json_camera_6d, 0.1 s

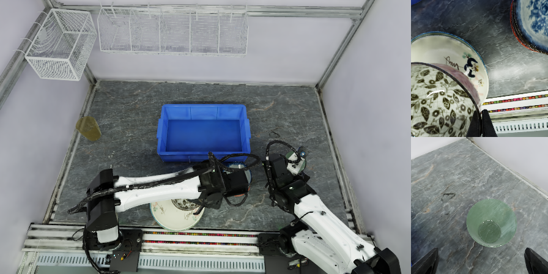R 300 102 865, 46 -30 84, 79 56 -24, 94. L -6 200 791, -9 35 93, 95 31 -3, 3. Camera 930, 1 -50 -86
{"right": {"position": [0.300, 0.102, 0.865], "rotation": [0.400, -0.773, -0.493, 0.793, 0.561, -0.237], "gripper": 0.094}, "left": {"position": [-0.006, 0.200, 0.791], "rotation": [0.301, -0.882, 0.362, 0.949, 0.313, -0.026], "gripper": 0.003}}

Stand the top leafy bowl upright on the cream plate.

{"right": {"position": [0.305, 0.113, 0.871], "rotation": [0.396, -0.759, -0.517, 0.768, 0.582, -0.266], "gripper": 0.094}, "left": {"position": [-0.032, 0.203, 0.792], "rotation": [0.286, -0.895, 0.342, 0.943, 0.326, 0.065], "gripper": 0.000}}
